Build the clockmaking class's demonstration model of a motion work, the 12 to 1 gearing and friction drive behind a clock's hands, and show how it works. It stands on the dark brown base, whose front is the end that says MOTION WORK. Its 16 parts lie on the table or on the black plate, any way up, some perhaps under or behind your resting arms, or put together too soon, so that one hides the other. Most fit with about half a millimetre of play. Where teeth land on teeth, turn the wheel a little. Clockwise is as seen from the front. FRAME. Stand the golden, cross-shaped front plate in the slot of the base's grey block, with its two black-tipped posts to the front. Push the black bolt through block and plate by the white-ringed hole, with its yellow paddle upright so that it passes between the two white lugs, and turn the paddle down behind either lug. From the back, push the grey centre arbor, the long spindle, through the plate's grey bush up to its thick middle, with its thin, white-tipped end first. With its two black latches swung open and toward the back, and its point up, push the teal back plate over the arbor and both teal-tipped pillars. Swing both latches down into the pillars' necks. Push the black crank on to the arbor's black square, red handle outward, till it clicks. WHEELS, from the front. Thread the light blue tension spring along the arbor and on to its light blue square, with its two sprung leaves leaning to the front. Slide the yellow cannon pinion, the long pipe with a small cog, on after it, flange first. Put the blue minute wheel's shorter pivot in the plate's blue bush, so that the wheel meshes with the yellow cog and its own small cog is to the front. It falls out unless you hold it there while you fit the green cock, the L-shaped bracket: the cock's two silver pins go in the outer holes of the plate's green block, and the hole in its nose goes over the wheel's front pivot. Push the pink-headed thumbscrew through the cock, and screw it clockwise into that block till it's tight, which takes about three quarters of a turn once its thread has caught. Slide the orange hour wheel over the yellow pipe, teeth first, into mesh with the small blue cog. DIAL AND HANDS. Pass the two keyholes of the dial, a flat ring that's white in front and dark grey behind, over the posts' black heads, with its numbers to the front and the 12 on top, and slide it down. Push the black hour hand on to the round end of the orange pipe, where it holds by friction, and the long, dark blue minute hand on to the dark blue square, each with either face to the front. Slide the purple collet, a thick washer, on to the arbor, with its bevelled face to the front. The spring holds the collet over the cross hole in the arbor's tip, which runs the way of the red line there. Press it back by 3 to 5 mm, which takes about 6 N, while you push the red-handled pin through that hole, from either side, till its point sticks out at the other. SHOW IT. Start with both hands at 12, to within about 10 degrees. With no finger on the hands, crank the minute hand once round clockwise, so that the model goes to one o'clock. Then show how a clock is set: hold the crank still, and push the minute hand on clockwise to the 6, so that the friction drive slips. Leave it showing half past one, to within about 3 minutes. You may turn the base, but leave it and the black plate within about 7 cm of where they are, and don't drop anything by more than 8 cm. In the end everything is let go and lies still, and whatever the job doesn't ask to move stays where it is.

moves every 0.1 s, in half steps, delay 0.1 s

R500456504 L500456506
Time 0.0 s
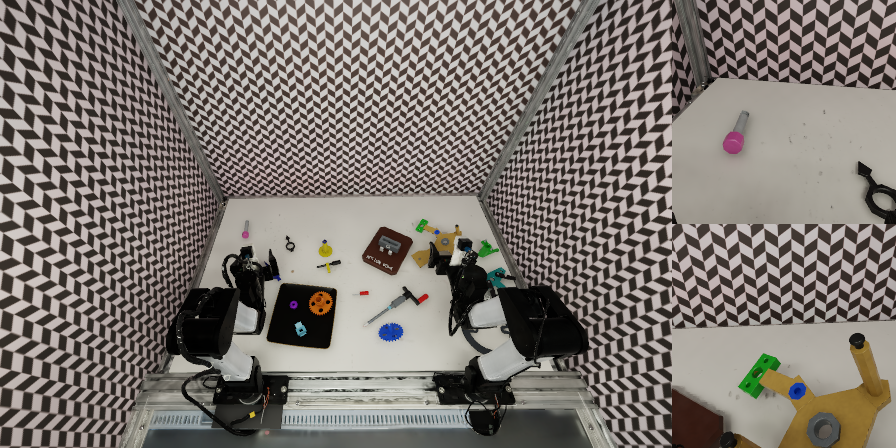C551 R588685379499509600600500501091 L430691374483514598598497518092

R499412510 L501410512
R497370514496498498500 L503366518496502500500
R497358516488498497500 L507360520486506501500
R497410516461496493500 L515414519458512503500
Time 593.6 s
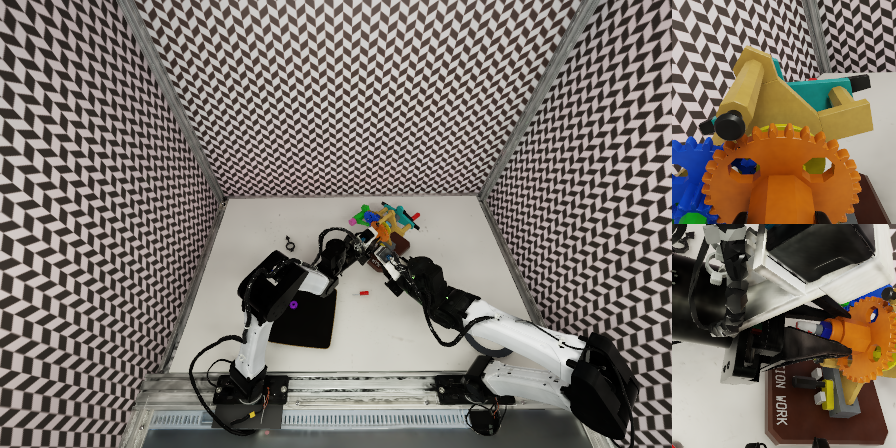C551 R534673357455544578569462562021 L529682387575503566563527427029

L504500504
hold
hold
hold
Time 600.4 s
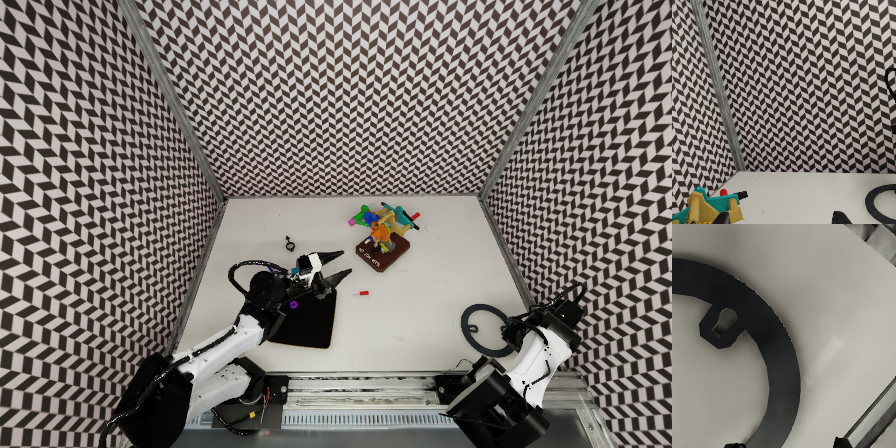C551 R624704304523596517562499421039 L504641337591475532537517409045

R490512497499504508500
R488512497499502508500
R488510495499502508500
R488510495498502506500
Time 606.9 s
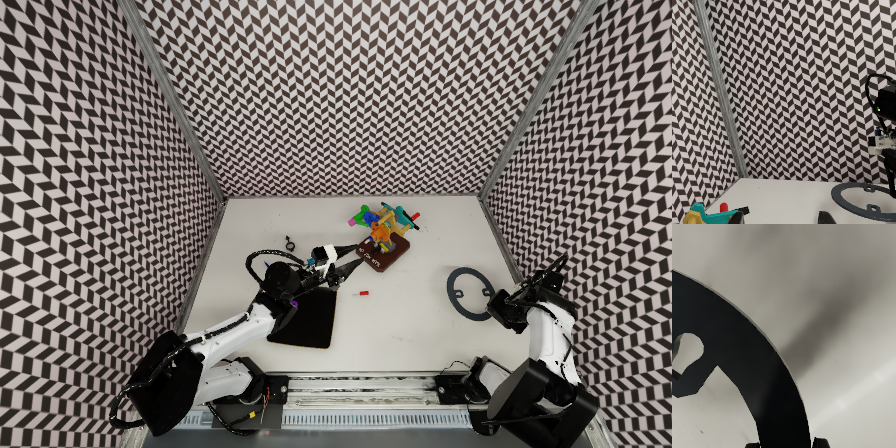C551 R609698329491593537568532435021 L513638341591475533538517409032

R418448556515488537490
R415446552513488539490
R415446548513488539490
R411446542509488539490
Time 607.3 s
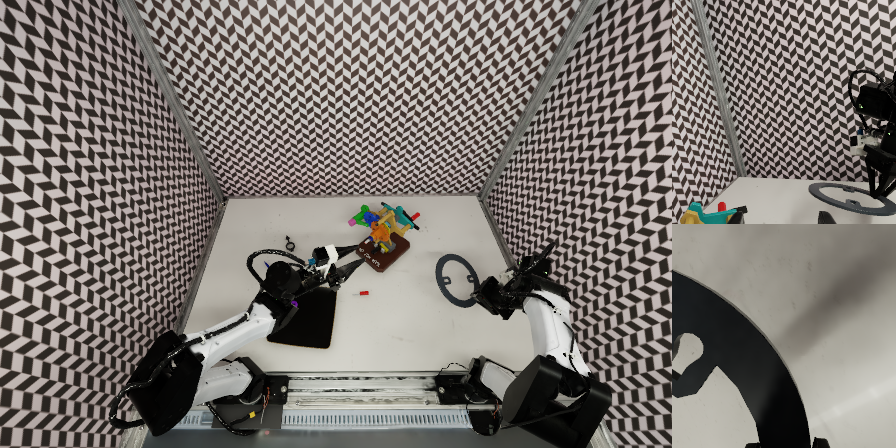C551 R600694337476589540567544441021 L513638341591476533538517409032

R408444537507486540490
R408444533505486540490
R408442527503486540490
R403440523501486540490
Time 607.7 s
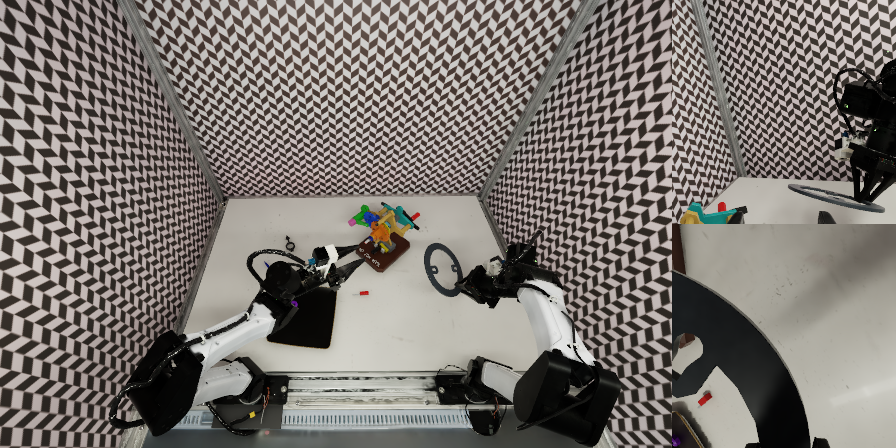C551 R586688343458582539563557448021 L513638341591475533538517409032

R407440519499486540490
R405440513497484540490
R404438507493484541490
R406440503493484539490
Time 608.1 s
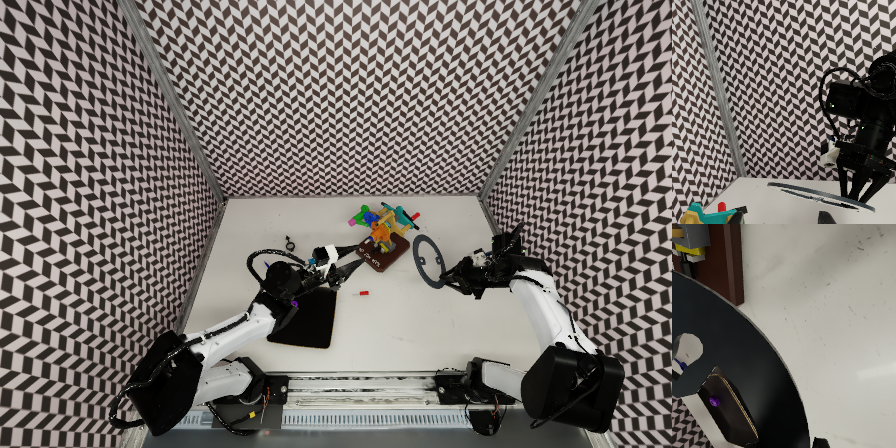C551 R575683345444576534558565451021 L513638341591475533538517409032

R408436497491482539490
R407436493489482539490
R411438490489482537490
R411436484487480537490
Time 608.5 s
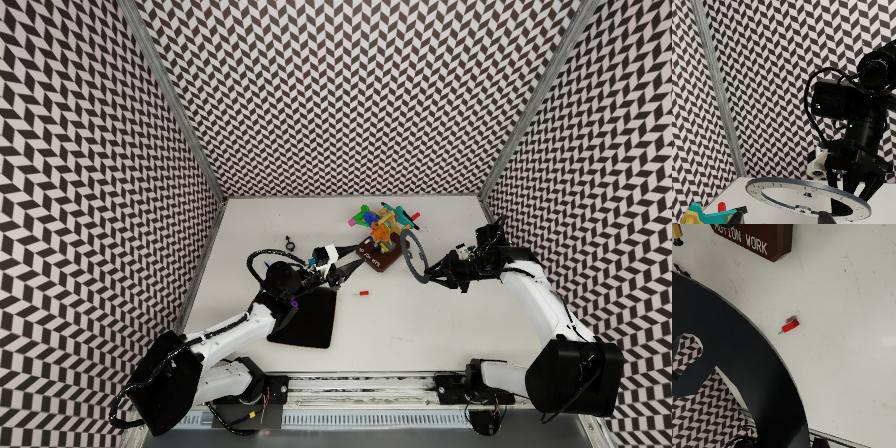C551 R560676346429567523552571453021 L513638341591475533538517409032

R410434480484480535490
R416436480484480533490
R416436472482480533490
R422438469480480533490
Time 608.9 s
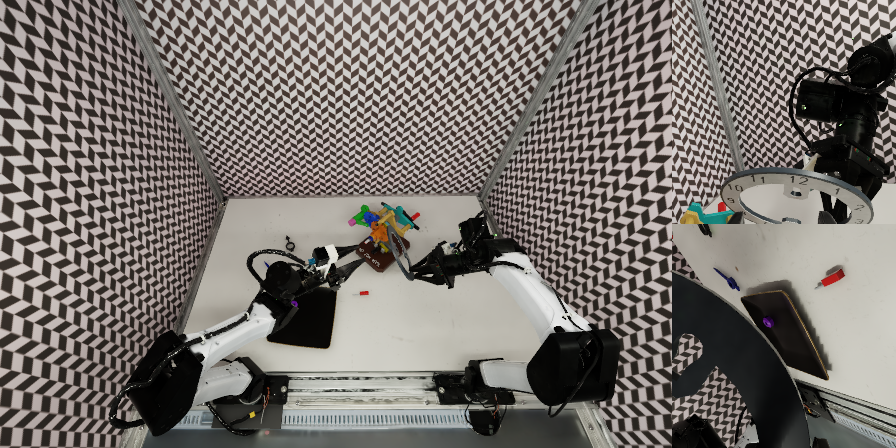C551 R548671344420558511547574452021 L513638341591475533538517409032

R426438469480480531490
R446448476484486525490
R456452477485488521490
R460454477487488519490
